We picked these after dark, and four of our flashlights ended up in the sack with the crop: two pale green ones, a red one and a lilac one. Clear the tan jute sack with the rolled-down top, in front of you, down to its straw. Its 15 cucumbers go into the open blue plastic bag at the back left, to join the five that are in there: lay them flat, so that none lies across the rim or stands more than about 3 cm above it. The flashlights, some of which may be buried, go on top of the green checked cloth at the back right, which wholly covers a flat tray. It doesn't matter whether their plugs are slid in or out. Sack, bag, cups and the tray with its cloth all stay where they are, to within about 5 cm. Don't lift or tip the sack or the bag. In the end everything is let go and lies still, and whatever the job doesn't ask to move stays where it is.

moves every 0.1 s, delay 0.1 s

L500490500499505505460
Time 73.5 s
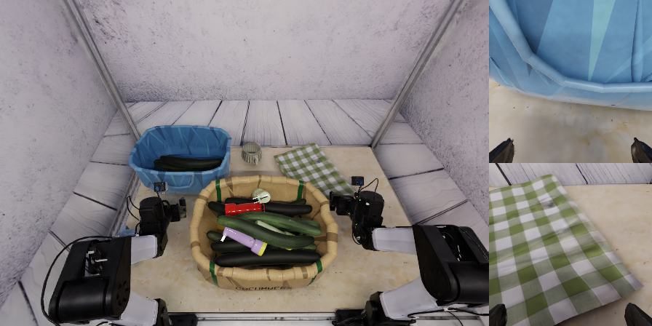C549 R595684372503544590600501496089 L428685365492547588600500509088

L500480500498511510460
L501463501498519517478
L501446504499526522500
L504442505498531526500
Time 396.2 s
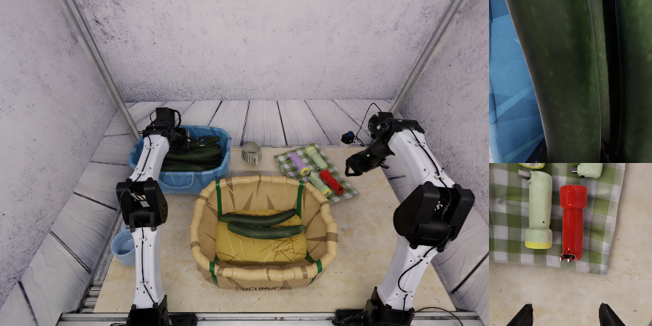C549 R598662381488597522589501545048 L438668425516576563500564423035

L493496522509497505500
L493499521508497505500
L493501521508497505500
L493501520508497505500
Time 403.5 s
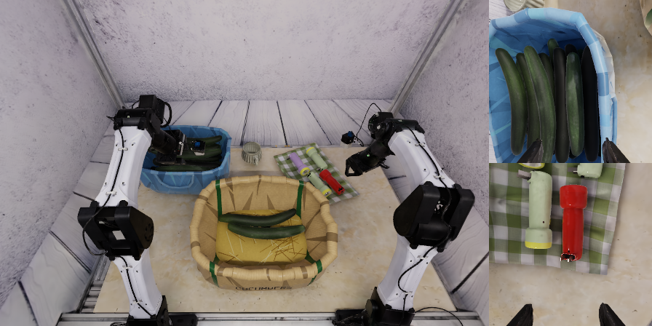C549 R598662381488597522589501545048 L451640379527589538491541409044

L555501453489494501500
L553505451487493501500
L552507450486492501500
L551506448487492501500
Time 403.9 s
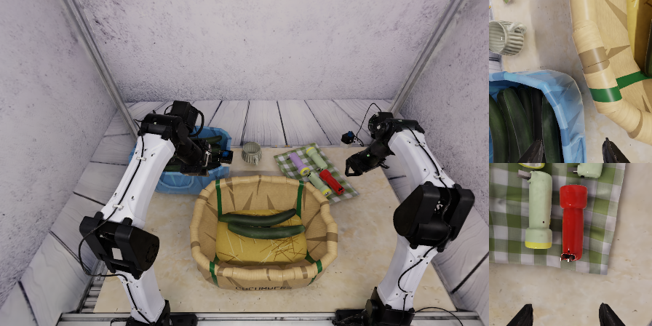C549 R598662381488597522589501545048 L473640364528592529490532406044

L550504448487492501500
L548504450487492502500
L546503453488492502500
L538503460489492502500
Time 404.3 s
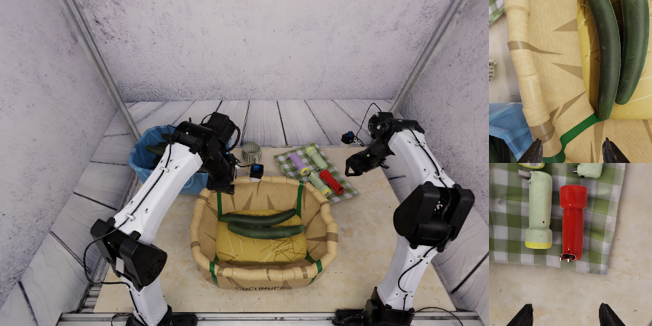C549 R598662381488597522589501545048 L492641348529594517491520402044

L533502467491492502500
L524504478493492502500
L518507485494493503500
L509508493495494503500
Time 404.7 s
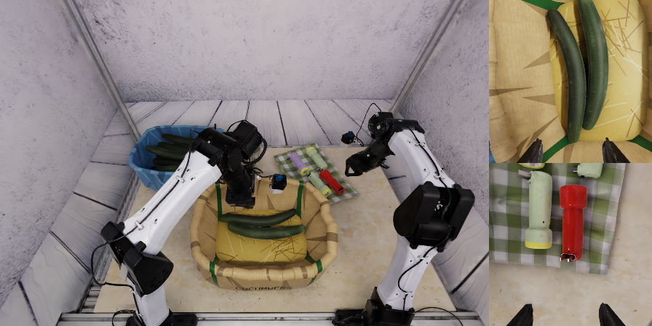C549 R598662381488597522589501545048 L504640337530595510493513401044

L504507498497496503500
L500506501498497503500
L500506501499498503500
L500505502499498503500
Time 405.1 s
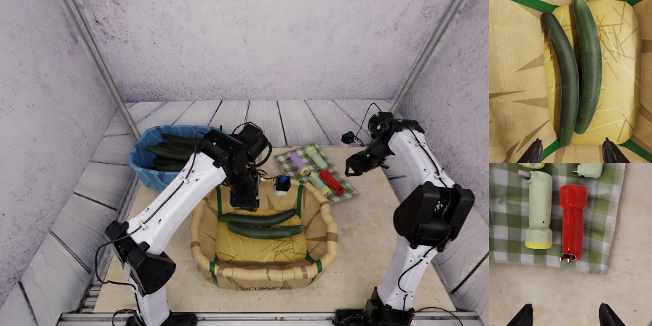C549 R598662381488597522589501545048 L506640335529595508496510401044

L500506502499499503500
L500505503
L499504502
hold
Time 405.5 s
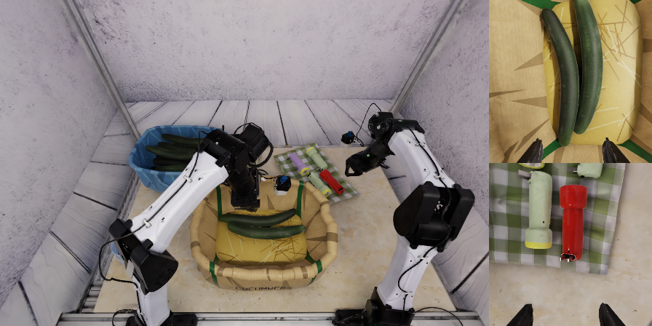C549 R598662381488597522589501545048 L506642336527596508497509400044

hold
hold
hold
hold
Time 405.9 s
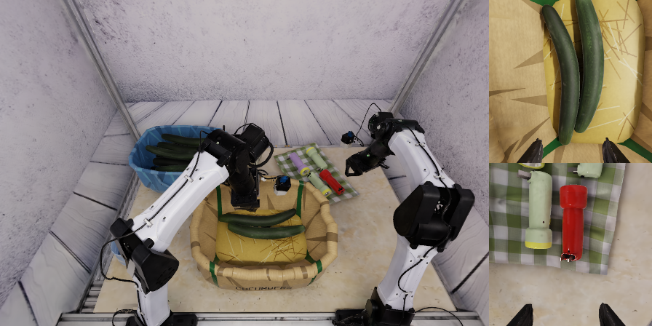C549 R598662381488597522589501545048 L506642336526596508498509400044

L504507496500500501500
L508515493
L513529488499499503500
L516536486500498504500
L518536486502496503500
L520533488503496502500
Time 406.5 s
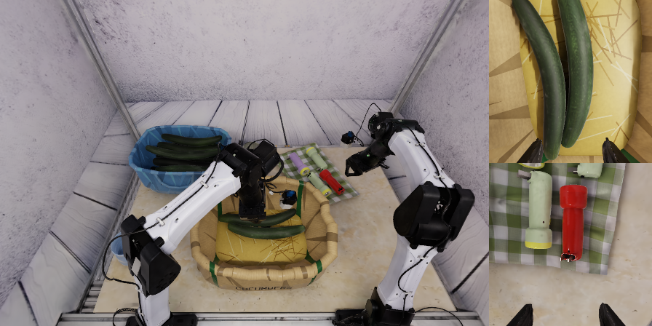C549 R598662381488597522589501545048 L510654331519598503496504400044

L518534494504496500500
L516537499504496498500
L513539504504496497500
L512536507504497497500
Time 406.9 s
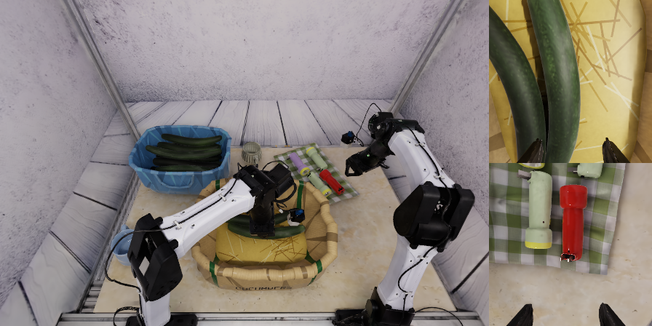C549 R598662381488597522589501545048 L515667326514599503497503400044

L512529509504498496500
L511526509504499496500
L508525506502499498500
L506524504
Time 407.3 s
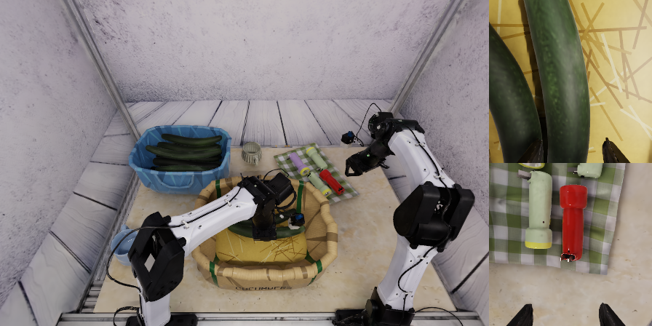C549 R598662381488597522589501545048 L517676328517598506499506400044

L505521503
L503518501
L501514500
L499511500
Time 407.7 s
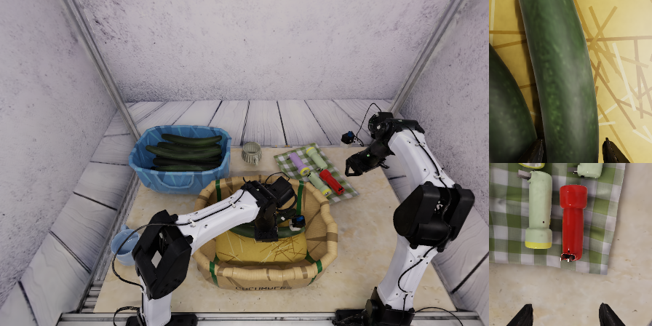C549 R598662381488597522589501545048 L519680329518598507500507400044

L498509499
L498509499
L497509498
L497509498
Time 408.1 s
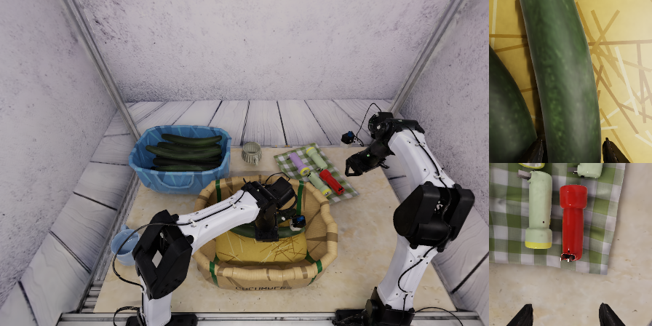C549 R598662381488597522589501545048 L519680329519598507500508400044

L497508498
L499505499
hold
hold
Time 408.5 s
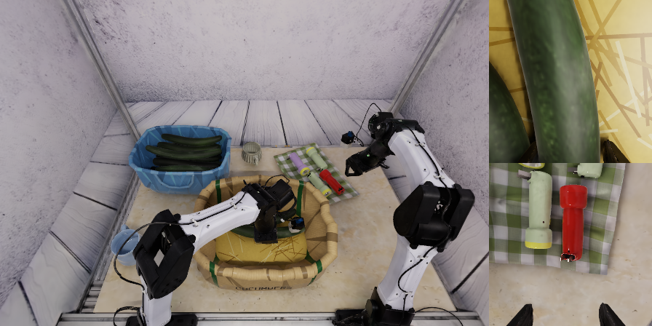C549 R598662381488597522589501545048 L518683329517598507500507400044

hold
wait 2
L499500500500500500494
L499500500500500500494
L499499500500500500487
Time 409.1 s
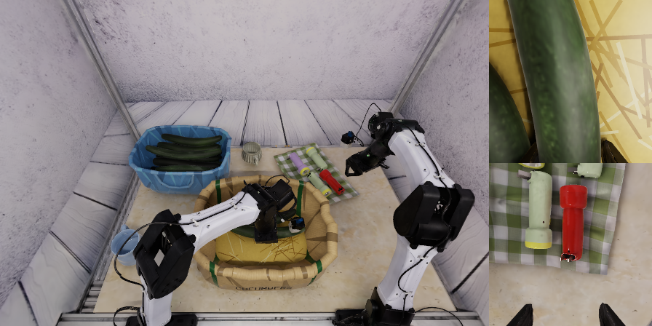C549 R598662381488597522589501545048 L519683329517598507500507400040

L500499500500500500487
L500499498499500500487
L500499498499501500494
L500499498499501500494
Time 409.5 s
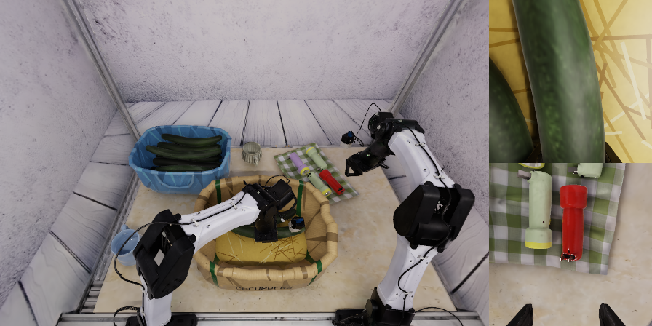C549 R598662381488597522589501545048 L519683329517598508500508400035

L500493499500500499494
L501486499500500499504
L501474499501501499500
L501462499502501499500
L502446500504501498500
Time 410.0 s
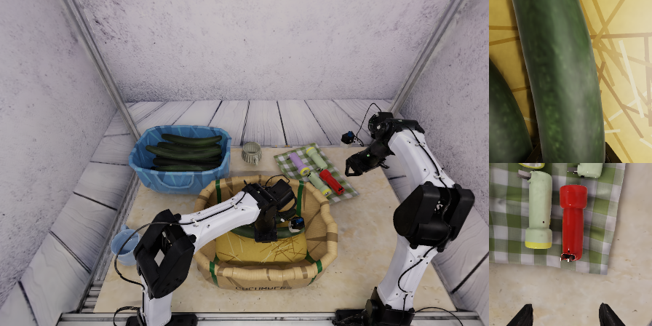C549 R598662381488597522589501545048 L518682329515599506500506400035

L505432504507501496500
L509419509511500493500
L507412509512500493500
L503418507511500494500
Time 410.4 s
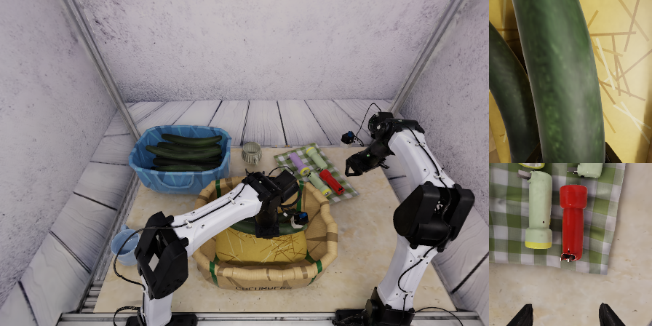C549 R598662381488597522589501545048 L518668328514599506499506400035

L499426504510500496500
L497444503508499498500
L496457503507499499500
L497470503506499498500
